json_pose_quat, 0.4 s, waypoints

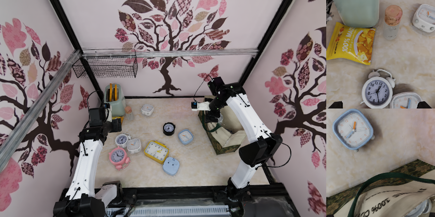R 354 -191 268, 22 15 -96, 97 -14 20, 88. L 317 332 250, 69 4 -72, 6 -100 0, 70. Camera -116 60 891, 64 -1 -77, -2 -100 -1
{"right": {"position": [0.354, -0.191, 0.268], "rotation": [0.018, 0.743, 0.655, 0.135], "gripper": 0.088}, "left": {"position": [0.317, 0.332, 0.250], "rotation": [0.012, -0.928, -0.029, -0.371], "gripper": 0.070}}

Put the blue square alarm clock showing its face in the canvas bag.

{"right": {"position": [0.359, -0.146, 0.150], "rotation": [0.003, 0.610, 0.792, 0.025]}}
